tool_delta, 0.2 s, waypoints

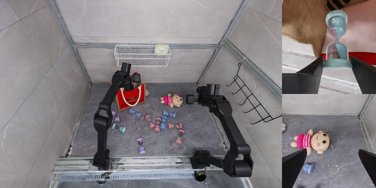R 389 614 479, 2 67 74, 100 -1 -1, 86. L -75 622 658, 15 68 71, -98 20 1, 40. Camera 885, 1 77 64, 100 -2 0

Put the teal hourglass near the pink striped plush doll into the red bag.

R500500500 L520486520510509510493
